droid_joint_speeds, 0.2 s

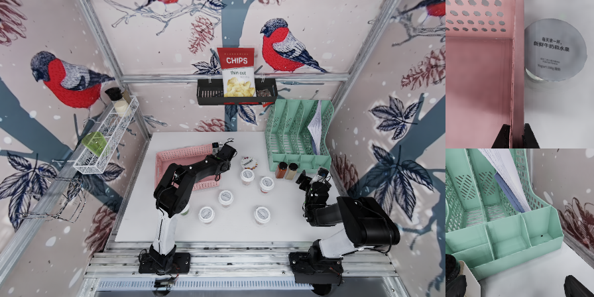R joints -1 88 11 65 23 9, 348 -372 118, 90 -38 -21, -41 -91 -9, 85. L joints -33 118 82 -24 -26 -37, 453 99 71, 61 13 -78, 20 -98 -1, 10. Camera -123 64 878, 65 1 -76, 0 -100 -1

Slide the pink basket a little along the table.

[0.00, 0.00, 0.00, 0.00, 0.00, 0.00, 0.00, 0.00, 0.00, -0.02, 0.02, 0.00, -0.02, 1.00]
